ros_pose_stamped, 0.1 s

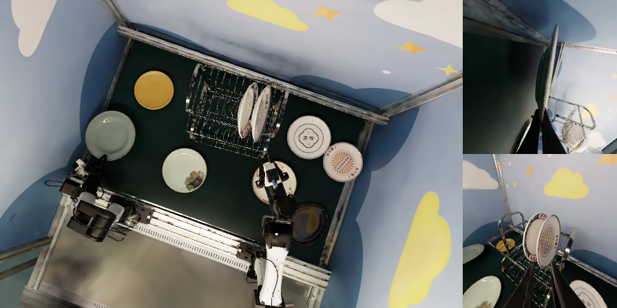R 385 -147 436, 80 58 -14, 59 -80 5, 26. L 182 472 76, 95 2 -30, 30 13 95, 5. Camera 292 -72 1457, 7 3 -100, 34 -94 0
right_pose: {position: {x: 0.3854, y: -0.1474, z: 0.4363}, orientation: {x: -0.711, y: -0.252, z: -0.629, w: 0.188}}
right_gripper: {position: 0.0256}
left_pose: {position: {x: 0.1819, y: 0.4720, z: 0.0758}, orientation: {x: 0.528, y: 0.610, z: 0.395, w: 0.440}}
left_gripper: {position: 0.0047}

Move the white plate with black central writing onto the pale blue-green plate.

right_pose: {position: {x: 0.3835, y: -0.1470, z: 0.4055}, orientation: {x: -0.747, y: -0.248, z: -0.586, w: 0.194}}
right_gripper: {position: 0.0257}
left_pose: {position: {x: 0.1862, y: 0.4782, z: 0.1037}, orientation: {x: 0.546, y: 0.551, z: 0.443, w: 0.450}}
left_gripper: {position: 0.0000}
